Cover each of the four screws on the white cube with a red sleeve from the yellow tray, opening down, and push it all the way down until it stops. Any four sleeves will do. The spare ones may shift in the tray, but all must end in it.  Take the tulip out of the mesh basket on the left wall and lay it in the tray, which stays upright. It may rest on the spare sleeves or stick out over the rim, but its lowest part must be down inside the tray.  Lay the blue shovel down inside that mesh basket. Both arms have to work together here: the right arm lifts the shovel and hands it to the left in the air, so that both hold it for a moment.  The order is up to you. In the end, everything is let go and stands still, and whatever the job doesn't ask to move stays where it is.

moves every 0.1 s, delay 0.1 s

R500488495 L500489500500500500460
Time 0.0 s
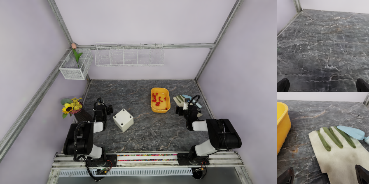C551 R591703381502545589600498499092 L429703373477544587597503524092

R500477491 L500478500500500500460
R499460486500499500500 L511466503498507501460
R498452483498499499500 L522458509497514502469
R493459486492496498460 L531460508493521503478
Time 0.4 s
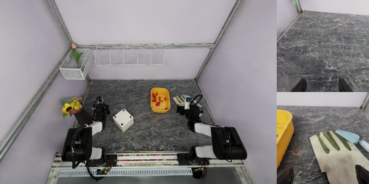C551 R591692378502542591600498499092 L430694374479544587598503521029

R488467490487494497460 L538469503489525503493
R480484496480491495460 L540475496487526503500
R475496499476488493464 L542477493487527503500
R472501502474486492473 L543478489488528503500
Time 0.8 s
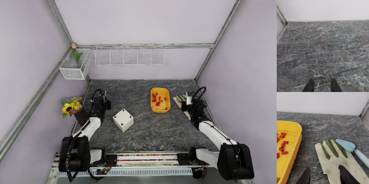C551 R586679378497550587600495506026 L440682376498550586600506499022

R472503503473486492491 L543478486490529503500
R472503502473485492500 L542478481491529502500
R472501501474485492500 L542477478493529501500
R473502499474485492500 L542475474494529500500
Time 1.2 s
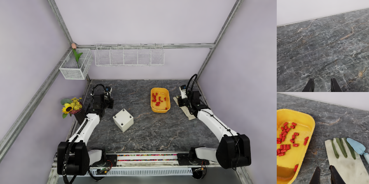C551 R577677383491569572597491521017 L450676373519558579596507473022

R472505496474484492500 L542473471495530500500
R473509492474484492500 L542474467496530499500
R473513490474484492500 L541475464497530498500
R482512487480488494500 L530483471498522498500
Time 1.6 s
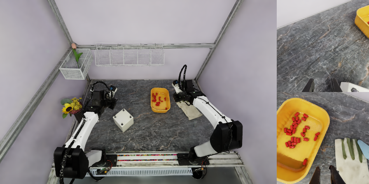C551 R568678386487583554592490537017 L460669366539561569586504448022

R482512486480489494500 L529485469499522497500
R482511486480489494500 L528485467499523496500
R483507491484490496500 L525484472500520497500
R484508491485490496500 L524481472502519496500
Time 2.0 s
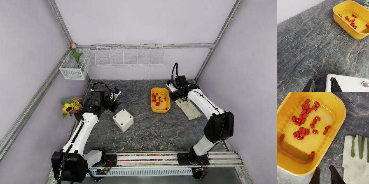C551 R562681385487591539587492548017 L466667359552562559575500434022

R488508488485491496500 L522482473502517496500
R487505491486491496500 L520483473502516496500
R488505490487492497500 L518484476502515496500
R491504489489494498500 L515485481502512496500
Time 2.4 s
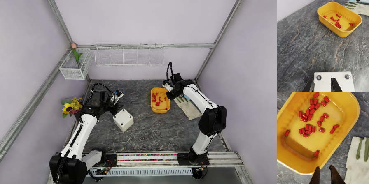C551 R558684385488595528584495554017 L471665352560561551566498425022

R491504489489494498500 L512487486502509497500
R491504490490494498500 L509488491503507498500
R489504492489493498500 L507488494503505498500
R489505491489493498500 L505488495503504498500
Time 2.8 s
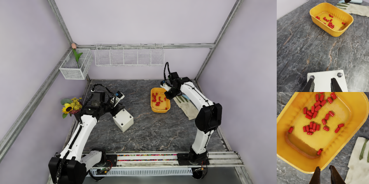C551 R556685384489597521581497558017 L472665350563561548562497422022

R490504491489493498500 L505488495503504498500
R490504489489494498500 L505488495503504498500
R493503489491495498500 L504489496502503498500
R496502489492496499500 L503493498
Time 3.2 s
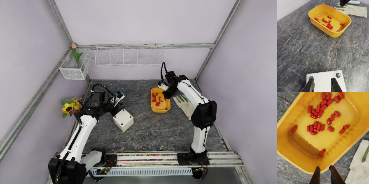C551 R553686385490598515578499562017 L473662350565559548560498420022

R498502489494497499500 L502497499
R499501491495498500500
R499501492496498500500
R498501493496498500500
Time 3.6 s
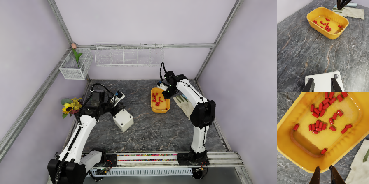C551 R553686383490599513578500563017 L474662349566558547559497419022

R499501494496499500500
R498501496
R499501497
hold
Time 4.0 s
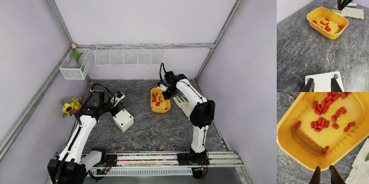C551 R552686382490599509577502564017 L474661349566558547559498419022

hold
hold
hold
R499500505502495500500
R498501509503491499500
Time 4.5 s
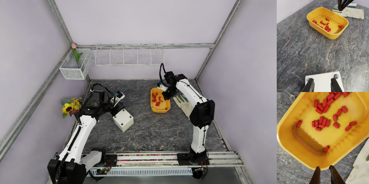C551 R552686382490599509577502564017 L474661349566558547559498419022

R497503515504484499500
R497505520505479499500
R497506522505475499500
R498506523506472499500
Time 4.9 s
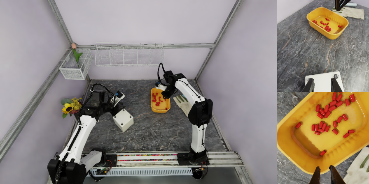C551 R550687385489599510564499577017 L474661349566558547559498419022

R498505523506471499500
R500505524506471498500
R501505524506471498500
R501506522506471498500
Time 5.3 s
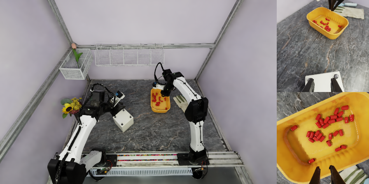C551 R549689393487598513540493592017 L474662349566558547559497419022

R503510520504474498500
R504513519503477499500
R505512514501484499500
R506513509500490499500
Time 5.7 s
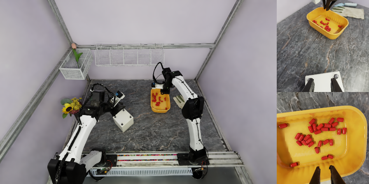C551 R549692399485598515517488598017 L474662349566558547559497419022

R506511507500495500500
R506510506
R506510508
R507512509
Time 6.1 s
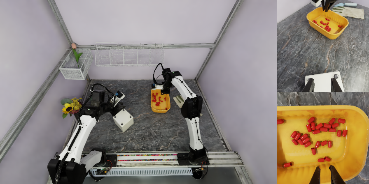C551 R550695399485598514512488599017 L474662349566558547559497419022

R506513509499500500500
R506511509
R505508509
R506505505
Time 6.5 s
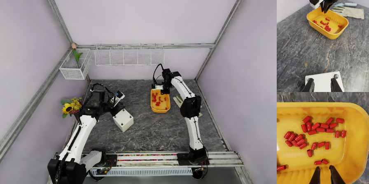C551 R550698402485598513511488599017 L474662349566558547559497419022

R505503503
R505503501
R505502501
R505502501
R505502501
R504502500
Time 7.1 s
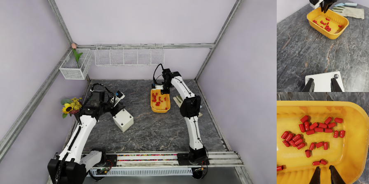C551 R551698403485598514511488599017 L474662349566558547559497420022

R503502500
R500502499
R499502499
R500502499
R500502499
R500502499
R500502499
R500502499
R500502499
hold
